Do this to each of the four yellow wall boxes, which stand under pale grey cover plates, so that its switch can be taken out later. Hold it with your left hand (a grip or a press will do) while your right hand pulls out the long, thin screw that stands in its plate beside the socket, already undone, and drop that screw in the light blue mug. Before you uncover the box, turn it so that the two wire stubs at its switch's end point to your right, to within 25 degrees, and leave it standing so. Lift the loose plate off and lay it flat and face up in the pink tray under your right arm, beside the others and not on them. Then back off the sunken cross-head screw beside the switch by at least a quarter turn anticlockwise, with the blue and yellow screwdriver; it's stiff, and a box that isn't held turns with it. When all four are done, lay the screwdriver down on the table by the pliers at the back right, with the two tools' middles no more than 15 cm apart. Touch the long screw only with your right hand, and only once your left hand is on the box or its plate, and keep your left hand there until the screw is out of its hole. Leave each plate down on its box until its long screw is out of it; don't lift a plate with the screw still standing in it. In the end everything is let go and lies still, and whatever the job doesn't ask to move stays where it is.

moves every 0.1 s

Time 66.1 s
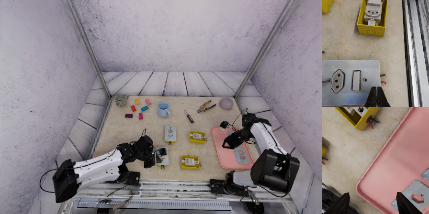C549 R598696339472596507579519559062 L500704316568574499504494400000

R407494515514465520494 L504498508504497497500
R407492516515465520491 L503499506503498498500
R406492515515464520494 L502500506503498498500
R406494514514463520491 L501500505502498498500
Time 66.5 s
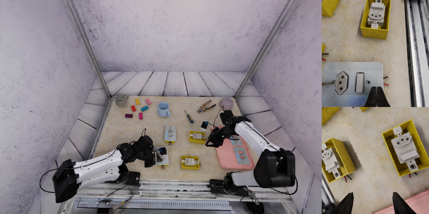C549 R570696343455589503547521586052 L501704318569572501505496400000

R406494514513463521494 L501500503
R406490516514463521491
R405486517516462523494
R405487512516462523491
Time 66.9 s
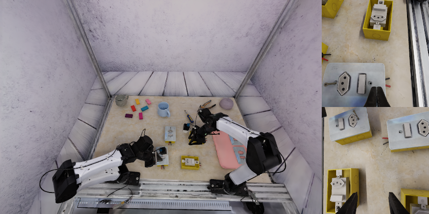C549 R542697346443581489508518598041 L501704318570572503506497400000

R405491506515462523494
R415498493513464521492
R423503484511467520495
R445504480507475515500
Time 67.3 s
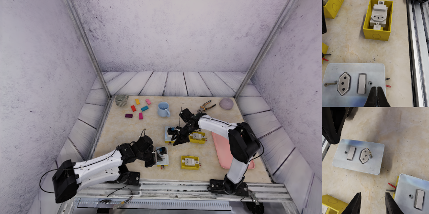C549 R518701344437574475471508596032 L501704318570571503506497400000

R460502483504482511500
R476496491503490509500
R484492497502494507500
R489490499502496507500
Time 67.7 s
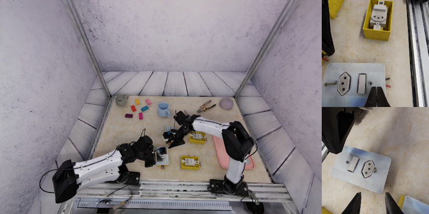C549 R512703342437572472463504593032 L501704318570571503506497400000

R490491498501496506500
R491492498501496505500
R491492497500496505500
R492493497500497504500
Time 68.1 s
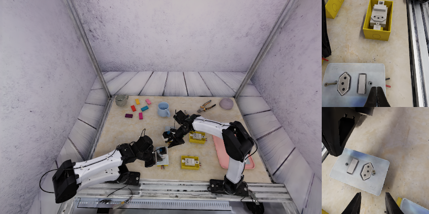C549 R511701342435571471461502592032 L501704318570571503506497400000

R494496497500498503500
R497499497
hold
hold
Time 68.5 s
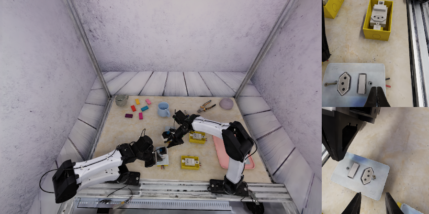C549 R509700341434569470460501591032 L501704318570571503506497400000

R501502500
R501502500
R502502500
R502502500
R502502500
R502502499
R502502499
R502502499
R501501500
hold
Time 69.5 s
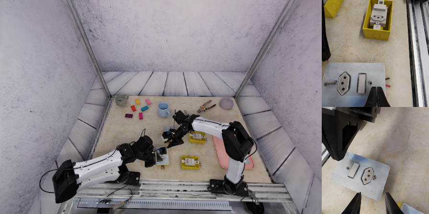C549 R510701341434569470460501591032 L501704318570572502506497400000

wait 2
R492506502500502500500 L509503505502500498500
R483512503501503501500 L518506509503500496500
R478518499501503501500 L516512507503500497500
R478521495 L510515504502500498500
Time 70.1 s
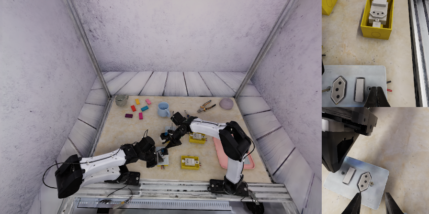C549 R506704340433568470460501592032 L503709318568573501505496400000

R482519494500502499500 L502512503503499498500
R486516495500501498500 L499509503503499498500
R491510499 L498507503
R495507501 L497506502
